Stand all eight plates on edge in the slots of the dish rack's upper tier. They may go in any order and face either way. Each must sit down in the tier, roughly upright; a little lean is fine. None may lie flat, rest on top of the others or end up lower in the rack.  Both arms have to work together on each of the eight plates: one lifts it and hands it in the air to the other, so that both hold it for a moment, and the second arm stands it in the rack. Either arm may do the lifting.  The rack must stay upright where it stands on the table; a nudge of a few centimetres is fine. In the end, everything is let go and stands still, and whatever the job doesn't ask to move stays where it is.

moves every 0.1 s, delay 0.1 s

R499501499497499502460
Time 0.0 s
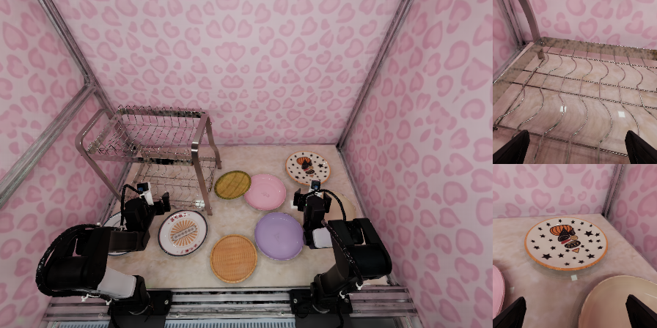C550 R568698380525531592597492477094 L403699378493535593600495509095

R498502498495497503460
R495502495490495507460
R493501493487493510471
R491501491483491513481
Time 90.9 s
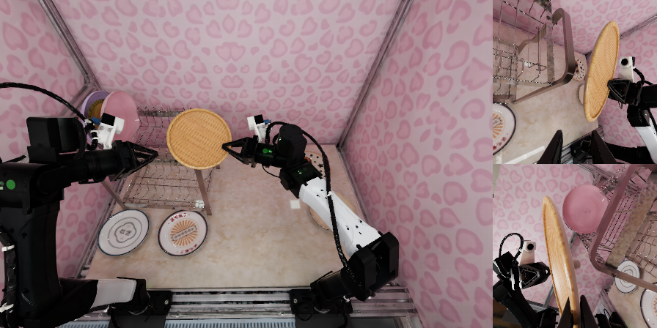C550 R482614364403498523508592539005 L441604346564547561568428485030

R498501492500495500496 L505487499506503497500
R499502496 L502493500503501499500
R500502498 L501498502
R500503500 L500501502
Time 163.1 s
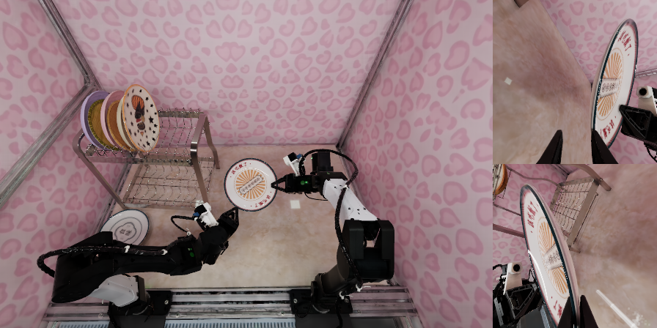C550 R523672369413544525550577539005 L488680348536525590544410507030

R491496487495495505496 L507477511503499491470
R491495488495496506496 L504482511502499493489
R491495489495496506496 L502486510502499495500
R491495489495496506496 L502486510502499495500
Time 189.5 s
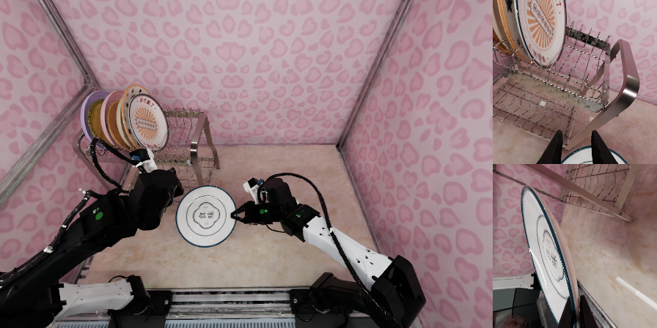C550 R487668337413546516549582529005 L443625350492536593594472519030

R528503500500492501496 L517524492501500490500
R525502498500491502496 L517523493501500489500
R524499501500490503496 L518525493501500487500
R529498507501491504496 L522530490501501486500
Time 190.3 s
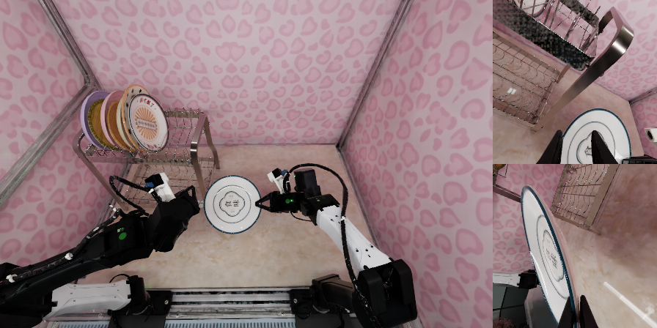C550 R508670349414546521550579536005 L456639344508534594584447512030

R516495511497495505496 L518523494501501489500
R512494510497494506496 L520521495501501487500
R511493513496495507496 L523523495501501485500
R513493519496496508496 L526531493501502485500
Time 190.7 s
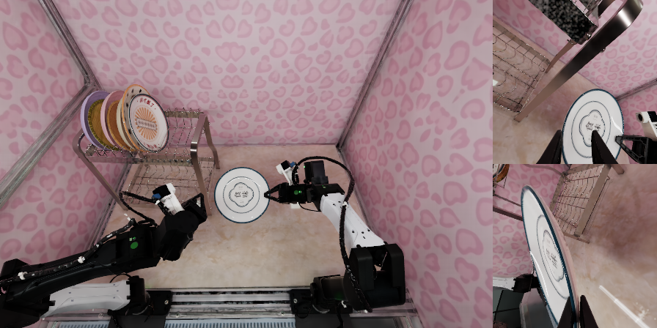C550 R516670359414545523551577538005 L463647341517531594575434508030

R511494515495497507496 L529533493500502483500
R504494506495496507496 L532532494500502481500
R498493498494495507496 L530528495500502483500
R496493494494495508496 L528525496500502484500
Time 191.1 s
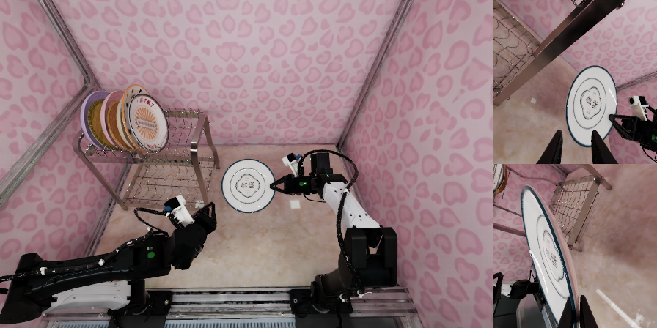C550 R521670367414545526552577538005 L471657339525527593564423506030

R495494491493495508496 L525519497500502485500
R494495490493495507496 L523518497500502486500
R494495490493495507496 L520517497500503489500
R494495490493496507496 L517516496500503492500
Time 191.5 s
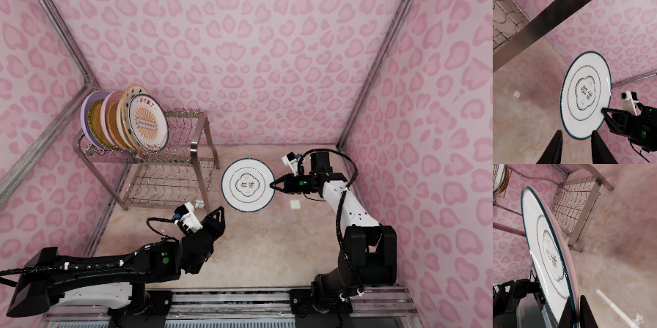C550 R521670368414544525551577539005 L477662339529523593553415504030

R494495490493496507496 L513514497499503495500
R495495491494496507496 L512513496499503496500
R496496492495497506496 L511515496498503497500
R497497495497498504496 L511519496498503499500
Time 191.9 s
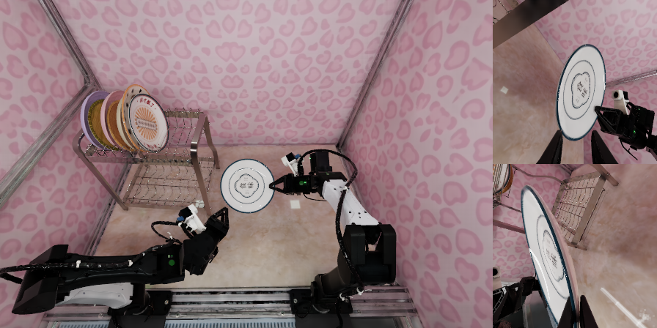C550 R521669367412543522548579537005 L481663339532519593544410503030

R499498497498499502496 L511520496498503499500
L511520496498503500500
L508518496498503501500
L506515496498502502500
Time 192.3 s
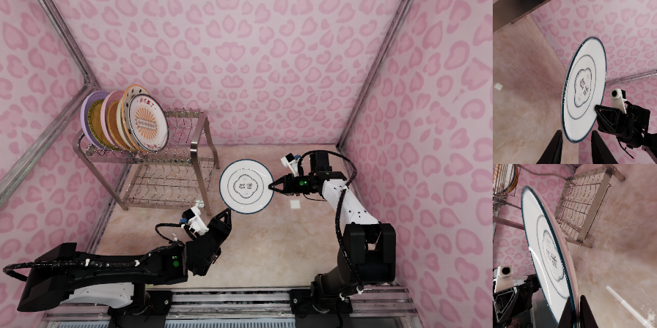C550 R520668365410540519544582536005 L483664339534517593539408503030

L504515496498502503500
L503516496498502504500
L503516496498502505500
L503516496498502505500
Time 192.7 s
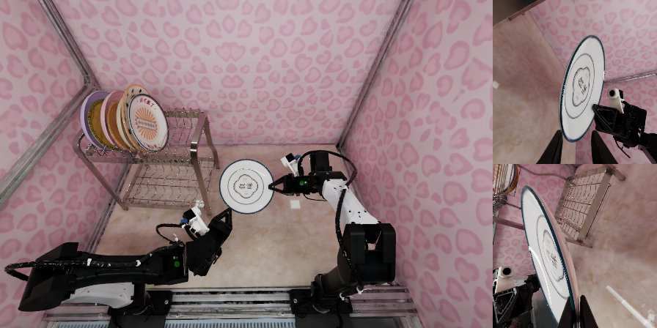C550 R520668365410540519544582536005 L484664338535516592537407502030

L502515497499502505500
L501511498499501504500
L500506499
hold
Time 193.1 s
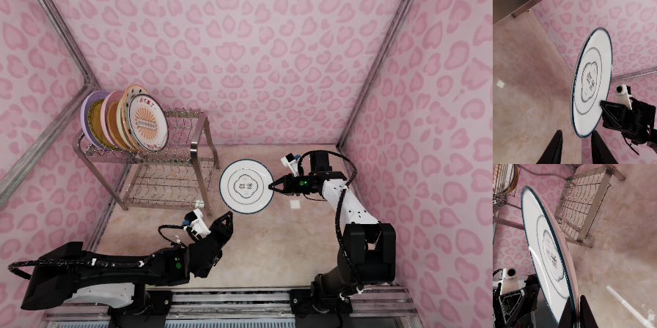C550 R520668365410540519544582535005 L484668338535518592540408503030

hold
hold
hold
hold
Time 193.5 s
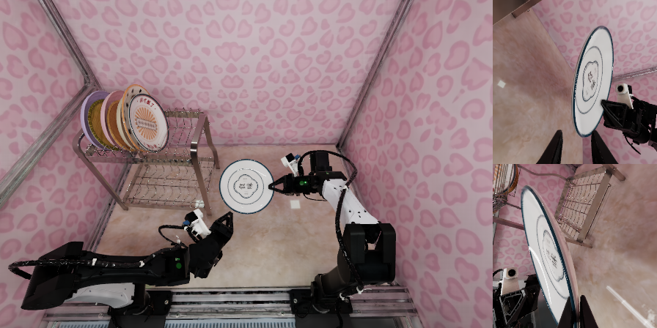C550 R520668365410540519544582536005 L485669338535519592541409503030

hold
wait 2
L501499502500500498500
L502501504500500497500
L503503509500500494500
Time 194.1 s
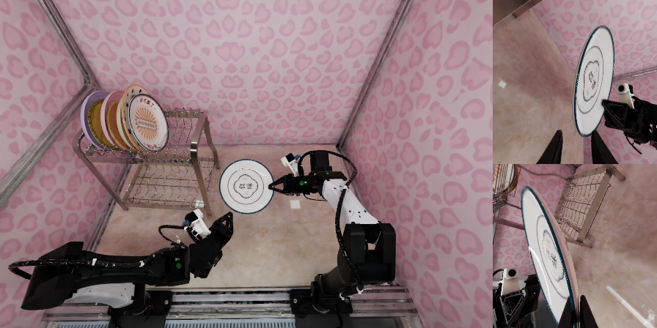C550 R520668365410540519544582536005 L484669337535519592541409503030

L505506514500500492500
L506506521500500492500
L507504523500500493500
L508500521500500494500
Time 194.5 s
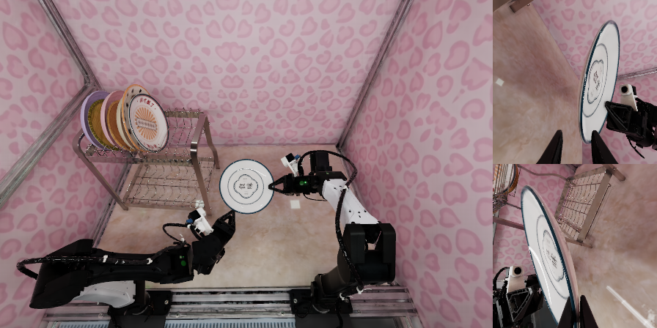C550 R520668365410540519544582536005 L486671340536519591539408504030

L507495515501501494500
L507491513502501494500
L507490513502500494500
L507490514502500495500
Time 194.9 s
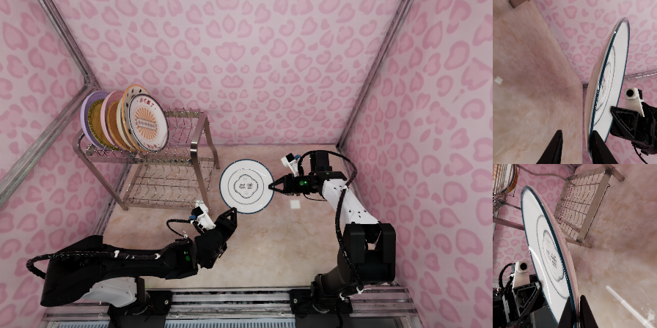C550 R520668365411540519545582535005 L488674345537520591537407505030

L506491514502500496500
L505491513502500496500
L505491512502499497500
L505491511502499497500
